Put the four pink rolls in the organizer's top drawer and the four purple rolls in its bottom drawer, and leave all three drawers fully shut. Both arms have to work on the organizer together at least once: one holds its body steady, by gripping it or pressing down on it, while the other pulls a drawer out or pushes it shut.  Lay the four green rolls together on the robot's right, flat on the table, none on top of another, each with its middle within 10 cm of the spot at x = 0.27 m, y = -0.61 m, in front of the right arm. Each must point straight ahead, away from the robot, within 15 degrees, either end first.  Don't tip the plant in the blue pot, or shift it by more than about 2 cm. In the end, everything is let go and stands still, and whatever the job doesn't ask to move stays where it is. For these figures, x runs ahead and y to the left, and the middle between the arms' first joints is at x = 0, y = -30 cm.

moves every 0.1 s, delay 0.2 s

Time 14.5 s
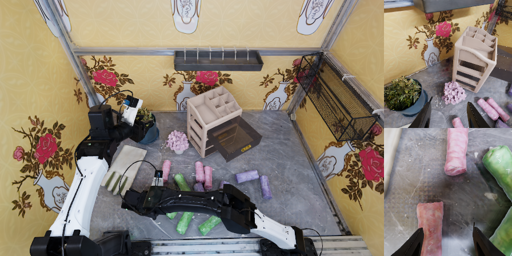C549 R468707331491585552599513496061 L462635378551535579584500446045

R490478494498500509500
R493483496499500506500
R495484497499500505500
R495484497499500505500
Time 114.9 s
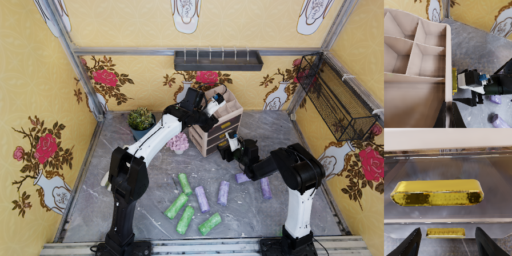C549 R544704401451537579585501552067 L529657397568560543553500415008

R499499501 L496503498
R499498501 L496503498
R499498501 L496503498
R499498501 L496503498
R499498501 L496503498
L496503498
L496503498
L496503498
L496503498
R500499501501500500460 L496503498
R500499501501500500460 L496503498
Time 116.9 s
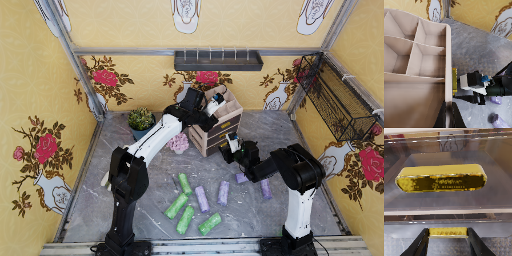C549 R546705395451538579586502552047 L529657397567560543554500416008

R530499453496499497490 L496503498
R526499459497499497490 L496503498
R523498464497499498490 L496503498
R519498472 L496503498
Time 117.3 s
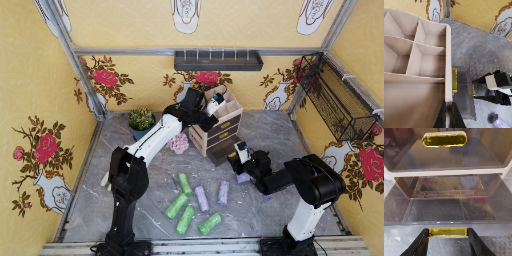C549 R554705382453543577586502551047 L529657397567560543554500416008

R516498476 L496503498
R513497481 L496503498
R512497483 L496503498
R509497487 L496503498
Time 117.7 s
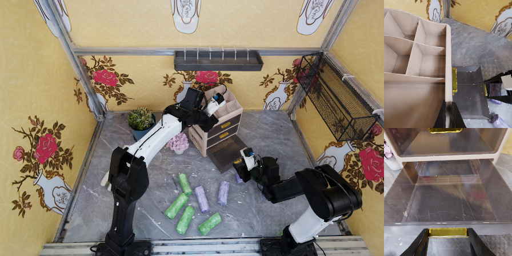C549 R559705374453545576586501552047 L529657397567560543554500416008

R506497491 L496503498
R504497494 L496503498
R504497494 L496503498
R504497494 L496503498
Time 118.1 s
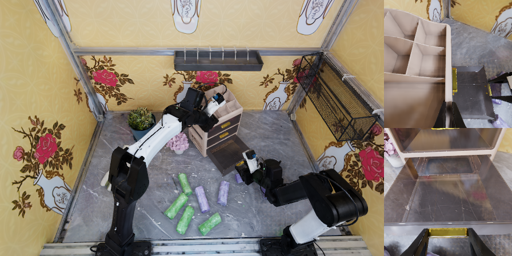C549 R561705372453546576586501552047 L529657397567560543554500416008

R505497493 L496503498
R503497495501499501515 L496503498
R501497498501499501515 L496503498
R500497500501499501514 L496503498
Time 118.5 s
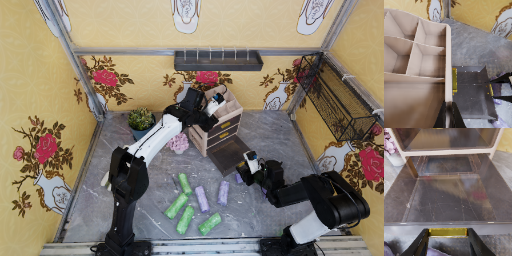C549 R562705370453546576585501552047 L529657397567560543554500416008

L496503498
L496503498
L496503498
R503501493498500499500 L496503498
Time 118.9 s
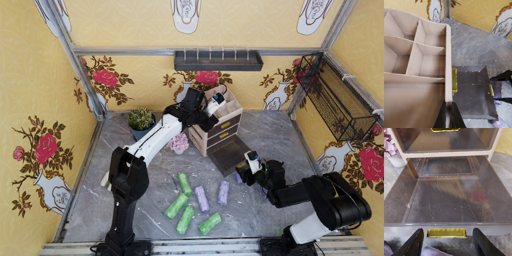C549 R562704370453545576585501552061 L529657397567560543554500416008

R507501488496500498500 L496503498
R511502481493500496500 L496503498
R514508476489500495500 L496503498
R512514476486501495500 L496503498
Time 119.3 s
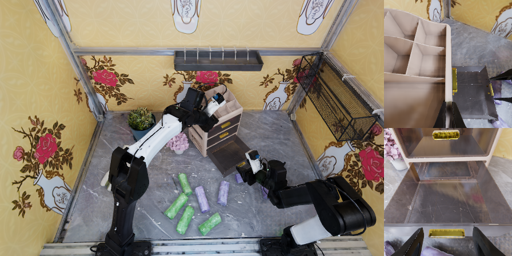C549 R564700370453542578585499552061 L529657397567560543554500416008

R510518477485502496500 L496503498
R507519480484504496500 L496503498
R508515483485505497500 L496503498
R508509487486507497500 L496503498
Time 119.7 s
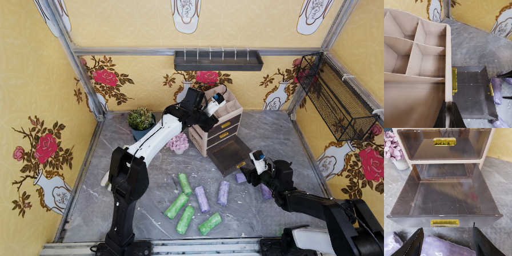C549 R566697366454545576585499552061 L529657397567560543554500416008

R509503491487508498500 L496503498
R508497493488509498500 L496503498
R508494492488510498500 L496503498
R510495490487511498500 L496503498
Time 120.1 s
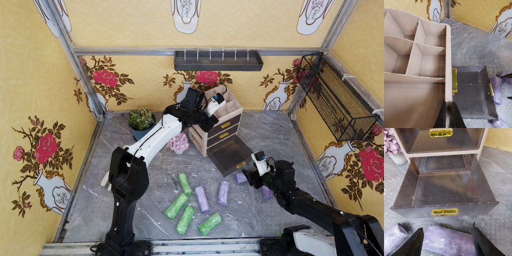C549 R568696363458551575588501548061 L529657397567560543554500416008

R512496488486512498500 L496503498
R515498486484513497500 L496503498
R516499484484514497500 L496503498
R520501480483516496500 L496503498
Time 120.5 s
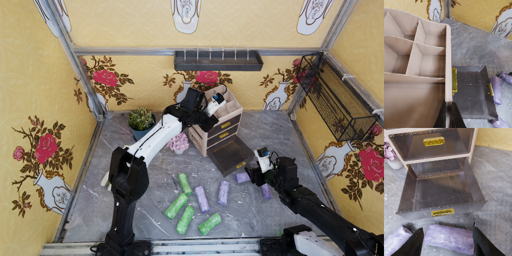C549 R570690361465556575592504540061 L529657397567560543554500416008

R523503477483518495500 L496503498
R528511472482520495500 L496503498
R532518469481522494500 L496503498
R537534464481523493500 L496503498
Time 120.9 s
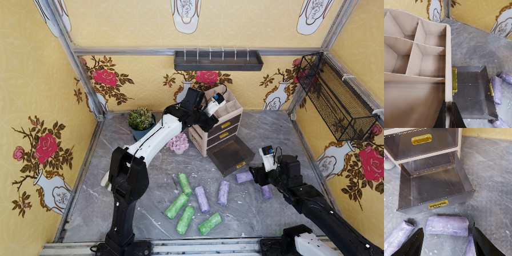C549 R574686357474563574596506529061 L529657397567560543554500416008

R540544462483523493500 L496503498
R536547465485519493500 L496503498
R532547468486516494500 L496503498
R523531479490512495500 L496503498
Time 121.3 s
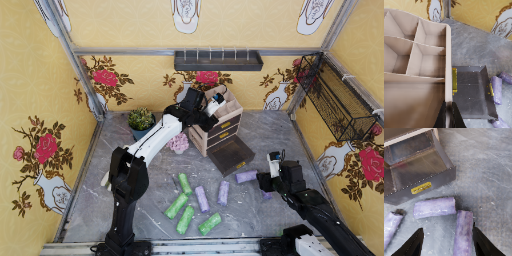C549 R582692349489571570599505511061 L529657397567560543554500416008

R515519487493508496500 L496503498
R510511491494505496500 L496503498
R508509493495504497500 L496503498
R508509493495504497500 L496503498
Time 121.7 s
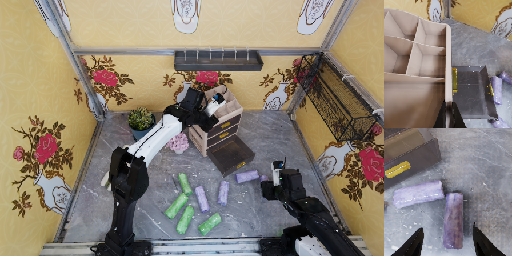C549 R586699344496575566600503502061 L529657397567560543554500416008

R508509493495504497500 L496503498
R507509493495503497500 L496503498
R505507494496502498500 L496503498
R503505496497501499500 L496503498
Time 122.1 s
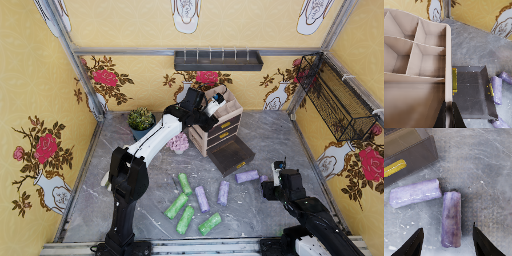C549 R587700343499576565600502500061 L529657397567560543554500416008

R501503498 L496503498
L496503498
L496503498
L496503498
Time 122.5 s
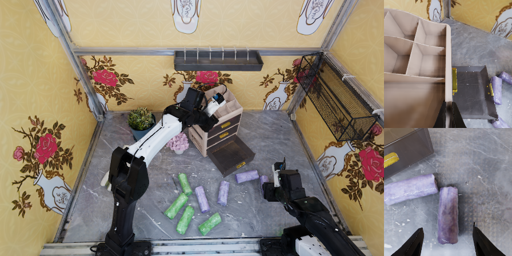C549 R588701342501578563600500499061 L529657397567560543554500416008

L496503498
R499510505501501500500 L496503498
R499520509501503500500 L496503498
R499522512501503500500 L496503498
R499514517504502501500 L496503498
R497503521508501502500 L496503498
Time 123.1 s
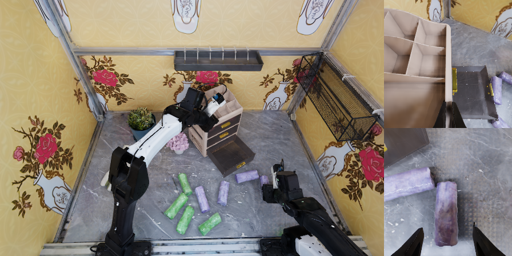C549 R589707341503581559600499496061 L529657397567560543554500416008

R496500522509500502500 L496503498
R496500520508500502500 L496503498
R497501519507500502500 L496503498
R498502518507500501500 L496503498
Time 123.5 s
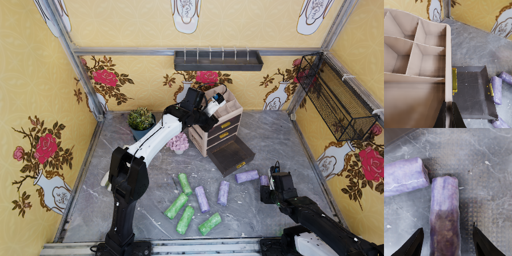C549 R589714343504582557600498495061 L529657397567560543554500416008

R497502517507499501500 L496503498
R497499516507499501500 L496503498
R497497515506499501500 L496503498
R497494513506499502500 L496503498
